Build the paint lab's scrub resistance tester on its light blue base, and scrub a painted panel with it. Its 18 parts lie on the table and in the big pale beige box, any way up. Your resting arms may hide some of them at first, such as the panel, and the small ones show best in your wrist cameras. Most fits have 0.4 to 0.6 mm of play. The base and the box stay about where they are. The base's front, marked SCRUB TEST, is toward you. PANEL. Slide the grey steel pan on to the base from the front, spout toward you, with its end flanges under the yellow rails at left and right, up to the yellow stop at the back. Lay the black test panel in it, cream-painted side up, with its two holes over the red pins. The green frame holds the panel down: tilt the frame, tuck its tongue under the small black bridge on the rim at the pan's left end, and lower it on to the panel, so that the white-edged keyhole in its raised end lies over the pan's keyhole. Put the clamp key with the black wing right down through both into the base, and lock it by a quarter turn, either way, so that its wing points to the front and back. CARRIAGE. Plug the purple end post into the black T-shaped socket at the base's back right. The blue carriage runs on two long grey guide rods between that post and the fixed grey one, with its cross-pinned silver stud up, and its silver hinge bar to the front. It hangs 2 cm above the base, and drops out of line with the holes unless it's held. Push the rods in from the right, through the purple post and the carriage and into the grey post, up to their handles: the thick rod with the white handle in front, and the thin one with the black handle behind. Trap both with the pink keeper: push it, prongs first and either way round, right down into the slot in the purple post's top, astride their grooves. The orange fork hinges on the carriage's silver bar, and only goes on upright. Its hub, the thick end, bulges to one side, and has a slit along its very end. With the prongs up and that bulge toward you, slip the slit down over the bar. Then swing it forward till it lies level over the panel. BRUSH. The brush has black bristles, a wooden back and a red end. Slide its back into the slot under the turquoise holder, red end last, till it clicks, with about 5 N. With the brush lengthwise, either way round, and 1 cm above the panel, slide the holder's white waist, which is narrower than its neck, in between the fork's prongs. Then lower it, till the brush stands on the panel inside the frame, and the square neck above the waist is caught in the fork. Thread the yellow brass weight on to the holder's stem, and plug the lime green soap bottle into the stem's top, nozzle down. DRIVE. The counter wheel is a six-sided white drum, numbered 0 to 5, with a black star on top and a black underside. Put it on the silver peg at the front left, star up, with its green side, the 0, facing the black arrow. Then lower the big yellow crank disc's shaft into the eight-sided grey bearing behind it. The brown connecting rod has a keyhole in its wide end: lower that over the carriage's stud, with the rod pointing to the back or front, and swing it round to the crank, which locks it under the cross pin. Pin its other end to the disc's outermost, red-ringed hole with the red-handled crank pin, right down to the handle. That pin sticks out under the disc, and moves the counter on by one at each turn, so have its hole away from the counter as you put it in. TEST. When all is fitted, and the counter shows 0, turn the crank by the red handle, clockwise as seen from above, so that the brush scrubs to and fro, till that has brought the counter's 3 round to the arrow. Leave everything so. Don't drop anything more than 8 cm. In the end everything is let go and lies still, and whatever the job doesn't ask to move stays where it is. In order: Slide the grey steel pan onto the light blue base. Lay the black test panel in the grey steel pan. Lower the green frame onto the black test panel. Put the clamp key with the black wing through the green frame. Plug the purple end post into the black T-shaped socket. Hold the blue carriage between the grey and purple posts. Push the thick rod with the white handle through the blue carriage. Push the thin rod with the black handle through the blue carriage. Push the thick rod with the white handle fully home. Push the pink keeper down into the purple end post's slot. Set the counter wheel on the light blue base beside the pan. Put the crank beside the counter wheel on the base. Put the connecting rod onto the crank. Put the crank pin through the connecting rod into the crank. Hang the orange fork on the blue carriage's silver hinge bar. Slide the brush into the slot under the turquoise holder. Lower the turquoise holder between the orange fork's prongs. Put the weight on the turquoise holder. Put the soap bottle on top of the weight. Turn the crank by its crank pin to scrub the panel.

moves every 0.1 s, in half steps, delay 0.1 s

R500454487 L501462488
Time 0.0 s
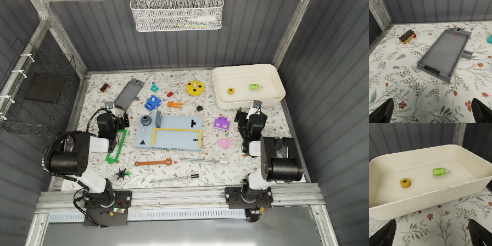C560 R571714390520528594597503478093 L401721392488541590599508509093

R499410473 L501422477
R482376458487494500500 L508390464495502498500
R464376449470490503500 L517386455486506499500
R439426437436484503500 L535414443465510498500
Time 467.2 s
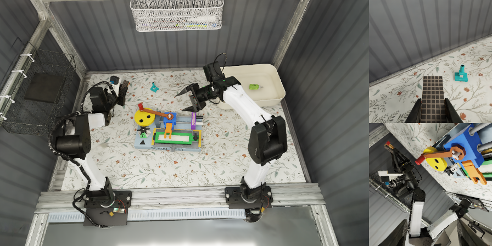C560 R485683378416554506537565434063 L417700418540521589587521456025

L614412403543550525490
L614424399545550526490
L617432397545550526490
L618444394547550525490
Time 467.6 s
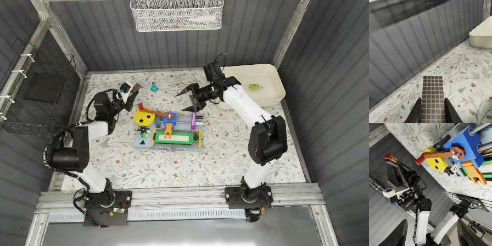C560 R485683378416554506537565434063 L433692406557513581573536442025

L615450393547548525490
L614464394544546522490
L611476393541546521490
L592486410534540516490
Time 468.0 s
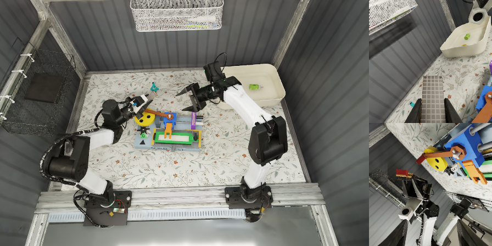C560 R486682378416554506537565434063 L453688390576507565553553434025

L573492425527532513490
L546492446521522509490
L530492459514514506490
L513490473511508503490
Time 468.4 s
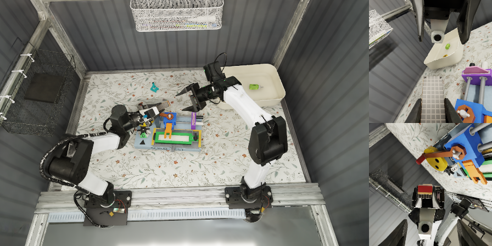C560 R486682378416554506537565434063 L465689380585506552538562431025

L506488481508504502490
L501486486508502502490
L500486487507502501490
L498486488507502501490
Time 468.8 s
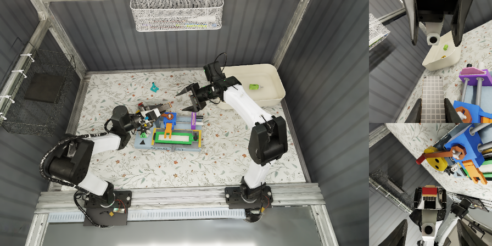C560 R486682378416554506537565434063 L466689379586506551536564432025

L498486488507502501490
L499488489
L500494491
L500500496
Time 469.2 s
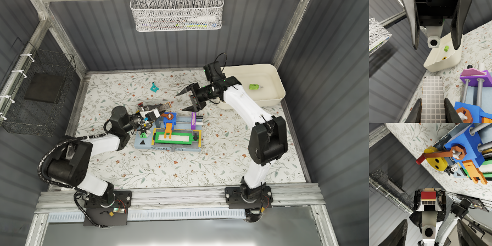C560 R486682378416554506537565434063 L466687378586504550535566434025

hold
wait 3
R481514503498498501500
R467524506499496503500
R461532507
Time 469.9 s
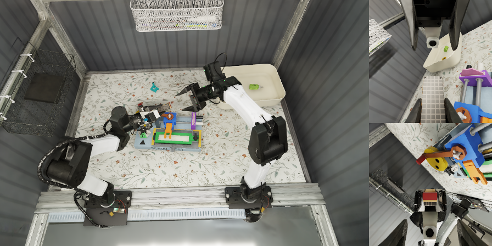C560 R485682378416554506537566434063 L466688377587505550535566434025

R456538507
R458540506494498501500
R462536509494500501500
R469532510
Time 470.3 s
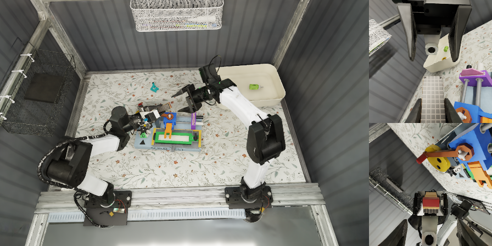C560 R481685378415552505537567436063 L466688377587505550535566434025

R471532509495502498500
R472532508495502498500
R476530506495500498500
R478532505492500498500
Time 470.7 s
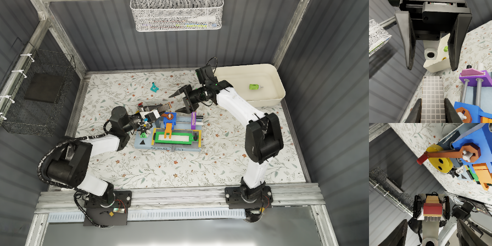C560 R478686379415552506537568436063 L466688377587505550535566434025

R478532505492502498500
R480528506494502497500
R484524504495502498500
R487524505495500498500
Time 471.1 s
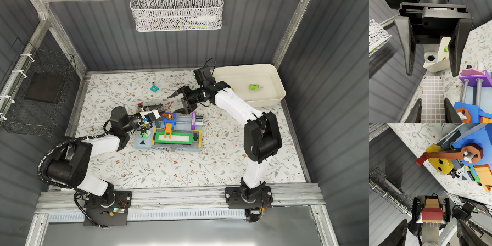C560 R476687379415552505537568436063 L466688377587505550535566434025

R488524504494500497500
R490524503494500497500
R490522503494500497500
R490518503495500498500
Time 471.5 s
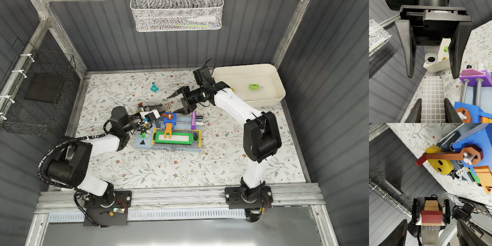C560 R476689379415552505537567436063 L466688377587505550535566434025

R494508501497500499460
R496498502500502500460
R499494503501502502460
R500498500498500501474 L498496505
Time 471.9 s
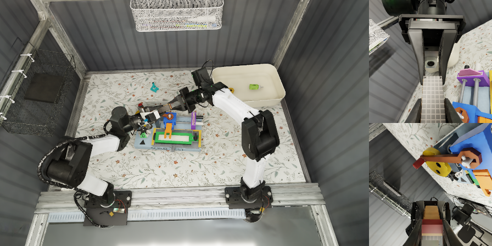C560 R475691380415553504537566435025 L467688377587505549534566433025

R500498500500500500475 L498496505
R500498500500500500475 L498496505
R500498500500500500475 L499496503
L499496503
L499496503
L499496503
L499496503
L499496503
L499496503
L499496503
L499496503
L499496503
L499496503
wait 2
L501498502500500500528
L501498502500500500528
L501498502499500498524
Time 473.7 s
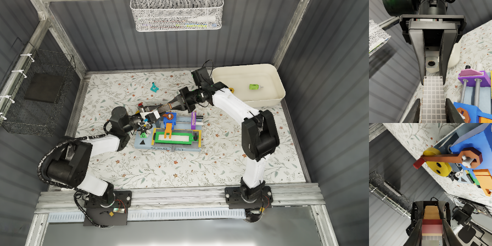C560 R475691380415553504537565434025 L466687377587503550535567435051

L501508497
L502514495492502502500
L503516494492504502500
L502516495492502502500
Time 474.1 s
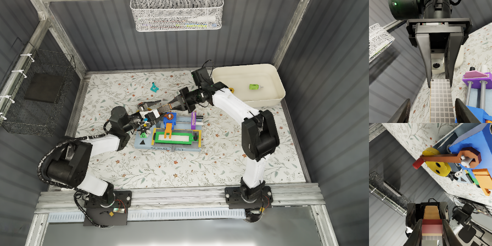C560 R475691380415553504537565434025 L466686378586502550536568436052

L500514496492502502500
L501512497494502501500
L501508497
L503504496
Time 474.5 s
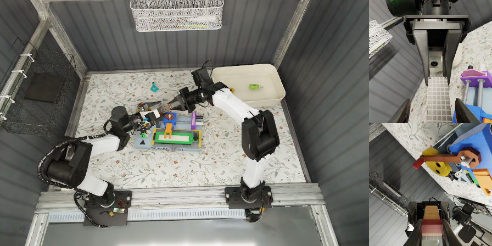C560 R475691380415553504537565434025 L466687378586504550535566434052

L503504496
hold
hold
hold
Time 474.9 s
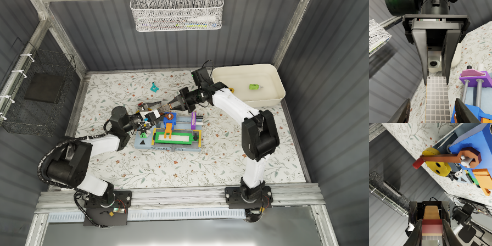C560 R475691380415553504537565434025 L466687377587504550535566433052

hold
L490500494
L483500489
L453506471496498500500
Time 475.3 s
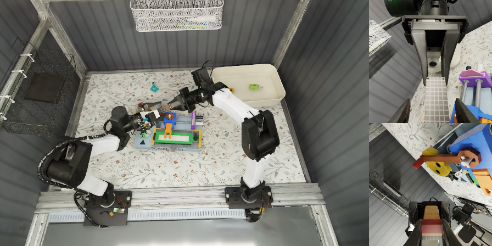C560 R475691380415553504537565434025 L466688377587505549534566433052

L422510456491496500500
L428510509473488501500
L454514567457482500500
R506496506515494499490 L479532613440476502500
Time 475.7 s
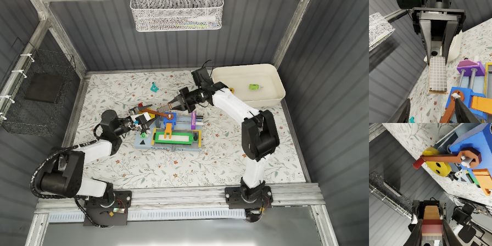C560 R475690380415553504537565434025 L456688377584509553538560430052

R512492514529488498490 L481546630431468503500
R521486527552480495490 L478552632432464504500
R529480537570474492490 L473550632437462504500
R539482543586466486490 L469548621444464505495
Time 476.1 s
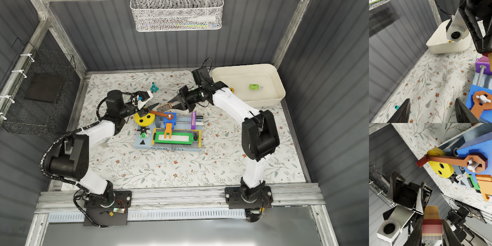C560 R475689381415552506542574448025 L456691396578524558546541421052

R544488544594462481490 L467546608449464507495
R543490543599458477490 L466550593452466508500
R542494541601454473490 L466552584455466508500
R542496541601452469490 L462556577455466508500
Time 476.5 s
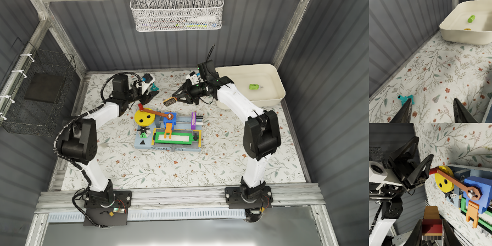C560 R481684390416552516553585501025 L453697416567541561558522422048

R543498543602452466490 L458560570455466508500
R543500543595456465490 L454564563454466511500
R543500543589458464490 L451568558452464512500
R541498544585460464490 L452564559456466512500
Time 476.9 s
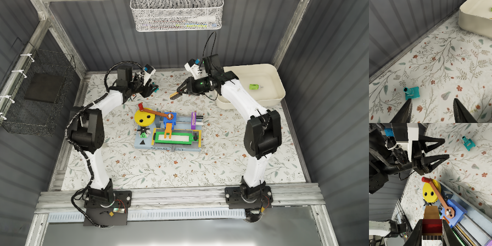C560 R486681397419553525557564551025 L450704428557556561569508428048

R541496544584460462490 L454560563461466512500
R541496544576464464490 L458550554469472510500
R540496542570468465490 L462542543475476509500
R536498538555474471490 L468530526483484507500
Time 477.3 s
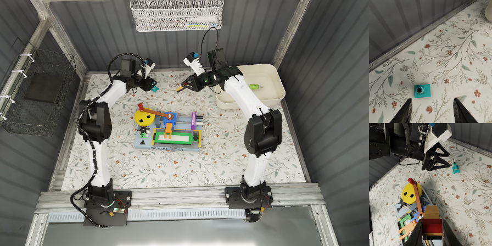C560 R491677403421553531553532578025 L446710438548566558577501436048

R529500530541480476490 L475520520489488506500
R523504522526488481490 L480514513494492506500
R516508514515494485490 L484508508497494506500
R513512507506498490490 L486506508498496505500
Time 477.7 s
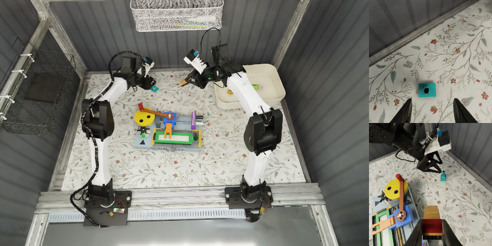C560 R494674408423553536546508588025 L444713440544569557580499439048

R510514506499500494490 L488504507
R509516504 L489504508
R509514504 L489504508
R510514502495502498490 L489504506
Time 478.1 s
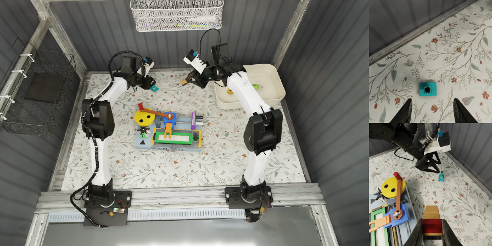C560 R494674408424553536545504589025 L444713441543570557580499440048

R508512502 L491504505
R505508502 L495502503
R502506499
R501506497
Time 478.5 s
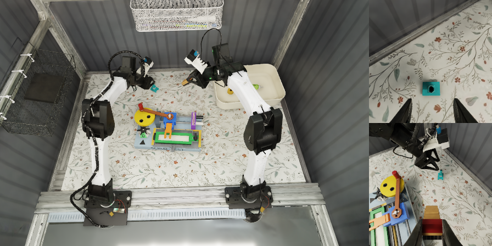C560 R495675409424554536546505589025 L443713441542571557581500441048

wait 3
L504518507500500500500
L506534511502498499500
L508544514
L508542516
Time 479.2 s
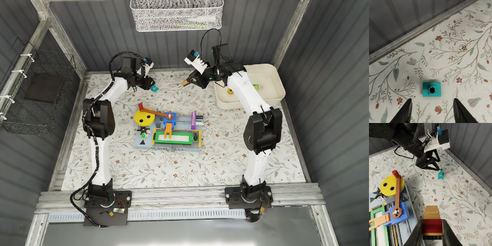C560 R496676409424555536546505589025 L443716442541571557581500441048

L510540510
L511536508
L510528506
L510526506
